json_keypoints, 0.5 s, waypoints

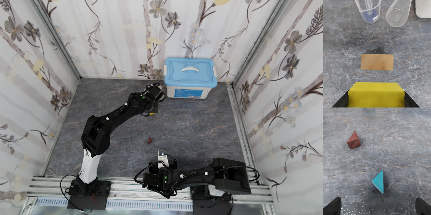R 137 -53 69, 75 10 -65, 14 -99 0, 93. L 428 31 133, 49 0 -87, 0 -100 -1, 59. Camera -112 -39 974, 54 0 -84, 3 -100 2
{"right": {"points": [46.6, -65.4, 147.0, 129.4, 2.8, 68.9, 144.9, -109.3, 69.5]}, "left": {"points": [369.1, 30.7, 237.9, 427.5, -8.3, 132.8, 427.5, 70.9, 133.3]}}

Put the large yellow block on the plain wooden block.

{"right": {"points": [56.9, -63.6, 126.1, 141.7, -11.6, 47.6, 152.8, -92.1, 48.3]}, "left": {"points": [397.9, 30.6, 231.7, 455.9, -3.4, 126.6, 455.8, 65.3, 126.8]}}
